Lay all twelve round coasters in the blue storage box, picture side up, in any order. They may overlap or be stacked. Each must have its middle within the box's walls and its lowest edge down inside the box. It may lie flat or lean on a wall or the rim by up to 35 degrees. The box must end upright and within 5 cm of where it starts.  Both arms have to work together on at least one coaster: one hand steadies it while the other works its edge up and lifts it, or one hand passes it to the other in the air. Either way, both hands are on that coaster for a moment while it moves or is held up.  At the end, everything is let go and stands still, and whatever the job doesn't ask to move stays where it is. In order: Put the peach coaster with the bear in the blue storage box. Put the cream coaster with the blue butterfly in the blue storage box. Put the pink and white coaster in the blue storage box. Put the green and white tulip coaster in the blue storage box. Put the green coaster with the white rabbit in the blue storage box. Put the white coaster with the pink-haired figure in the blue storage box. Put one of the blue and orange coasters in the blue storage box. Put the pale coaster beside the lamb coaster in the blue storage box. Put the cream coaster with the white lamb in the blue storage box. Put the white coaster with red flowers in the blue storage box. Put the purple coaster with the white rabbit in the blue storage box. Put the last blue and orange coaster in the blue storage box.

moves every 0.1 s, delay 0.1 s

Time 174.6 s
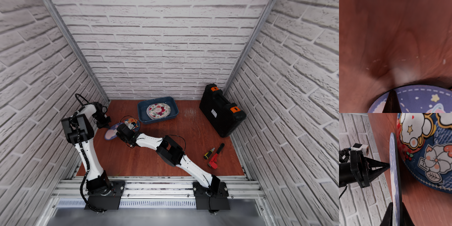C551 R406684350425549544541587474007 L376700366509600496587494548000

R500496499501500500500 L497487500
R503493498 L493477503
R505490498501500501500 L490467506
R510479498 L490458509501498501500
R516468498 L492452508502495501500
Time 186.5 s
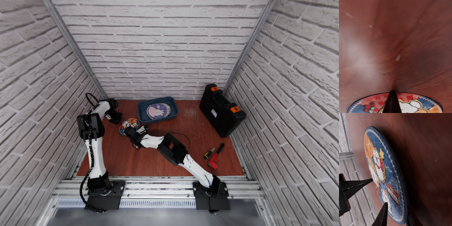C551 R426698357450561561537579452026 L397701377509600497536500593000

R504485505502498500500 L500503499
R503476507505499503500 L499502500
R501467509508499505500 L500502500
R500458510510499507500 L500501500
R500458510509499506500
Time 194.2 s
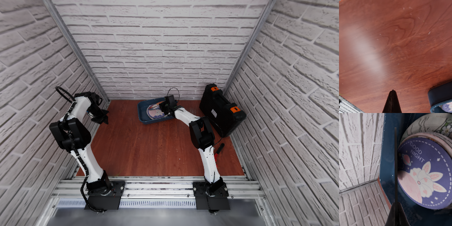C551 R485669403447557563535582455005 L388670357509600496537500593006

R503511498494500495518 L502492494507511503540
R505517496492501494500 L503486491509514504532
R508522493490501492500 L503478491513516505525
R509526491488501490500 L502473494515517506510
R509521492487501488500 L502477493515518506500
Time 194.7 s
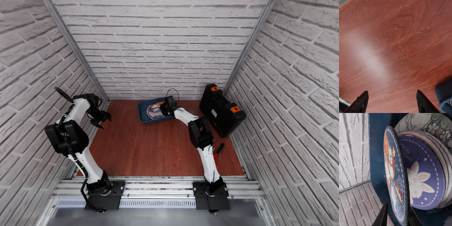C551 R485676401450565558540576449026 L388668354506600502548496588069

R510516492486501487500 L503481493514518507500
R513502489488501487500 L503484493513518507500
R517493484489500487500 L503483494514518508500
R525481476492498486500 L503483494514518508500
R530470471497495486500 L503484494514518509500
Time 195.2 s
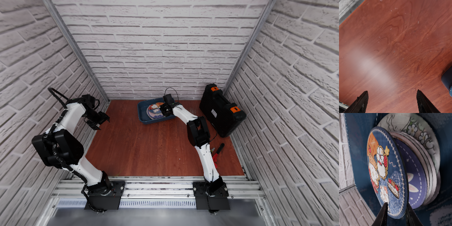C551 R487680399457576549547565441026 L389663350501599513563489577069

R537456464503490485500 L504484494514518509500
R541439459509485484500 L504486494514518510500
R546432457514481482500 L504487494514518510500
R550437457516479480500 L505487495514518510500
R552451451515477478500 L505488495514518511500
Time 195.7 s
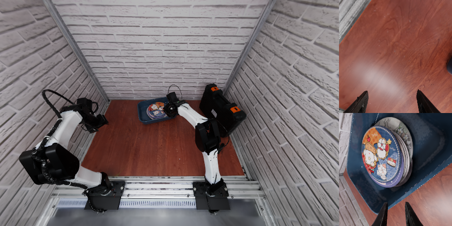C551 R498667385463582545568556453026 L390659344496596527579487560069

R552462447514476476500 L505488495514518511500
R552470443513475475500 L505490495513518512500
R551473442513474474500 L504490496513517512500
R551479440513473474500 L504493497513516512500
R550484439513473474500 L504495498513516512500
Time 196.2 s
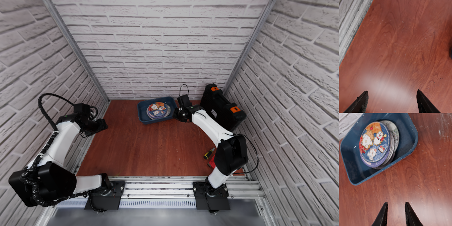C551 R516654364469582548590541487026 L391658338491592539590491543069

R549495438512473474500 L503498499512515511500
R546501439511474474500 L503499501512513511500
R540512448509477476500 L503502503511511509500
R534519455508480478500 L503504503511510508500
R526521469506485483500 L502503505510508507500
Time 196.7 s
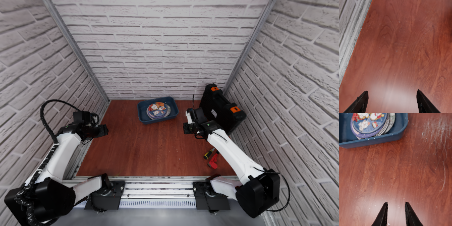C551 R531655341476582551596515522026 L392661334487587547596498529069

R519518480505490488500 L502502506509507506500
R511506493505494493500 L501497509508505504500
R507498499505498496500 L502494509507504503500
R505493502505500498500 L502493508507503502500
R505492501504501499500 L502494507506503502500
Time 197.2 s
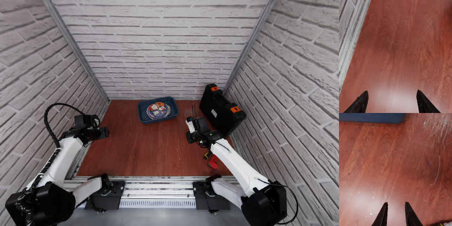C551 R536662334479584550594503534026 L392663334486585551597501525069

R505493499503501500500 L502494506506502502500
R505494498 L503494506505502501500
R505495498 L503495505504502501500
R503498498 L502496504503501500500
R502501499 L501499502
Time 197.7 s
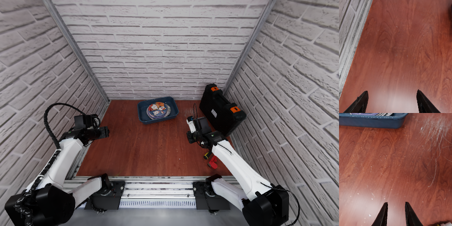C551 R537660334479582553594502534026 L392662335486583554597502523069

R501502499
R501502499
R501502499
R500502499
R500501499
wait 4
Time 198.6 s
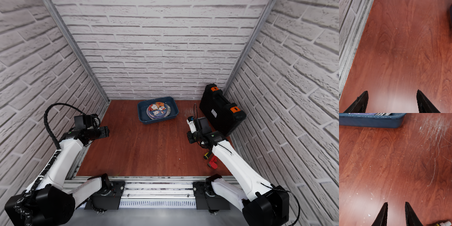C551 R537660334480582553594501534026 L392662336486582555597502523069

hold
hold
hold
hold
hold
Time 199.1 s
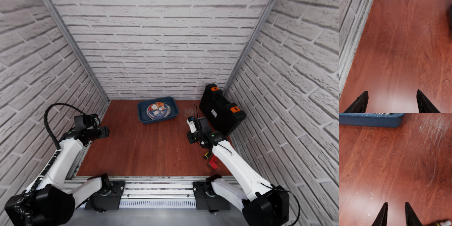C551 R537661334480583553594501534026 L392662336486582555597501523069

hold
hold
hold
hold
hold
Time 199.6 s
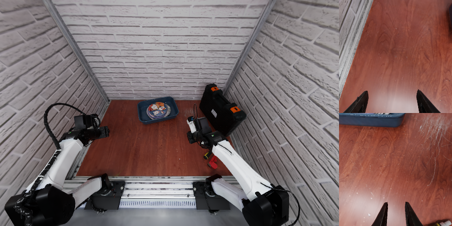C551 R537661334480583553594501534026 L392662336486582555597501523069

done
